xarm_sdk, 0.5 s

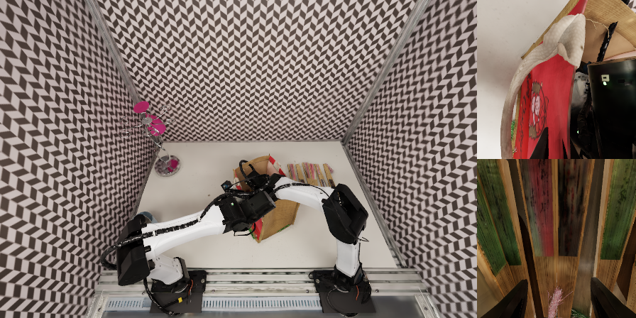R 277 -19 44, 11 9 -99, 33 -94 -5, 62. L 237 44 193, 69 -10 -71, 42 -75 52, 12. Camera -114 70 872, 64 1 -77, 0 -100 -1
right.set_servo_cartesian([277.3, -19.1, 44.3, -177.2, -7.9, 19.1])
right.set_gripper_position(557)
left.set_servo_cartesian([236.6, 44.2, 193.0, 144.1, -28.4, 48.5])
left.set_gripper_position(108)

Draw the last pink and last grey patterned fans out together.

right.set_servo_cartesian([278.3, -19.0, 35.6, -177.1, -8.1, 18.7])
right.set_gripper_position(550)
left.set_servo_cartesian([236.5, 44.2, 193.3, 144.1, -28.3, 48.4])
left.set_gripper_position(0)
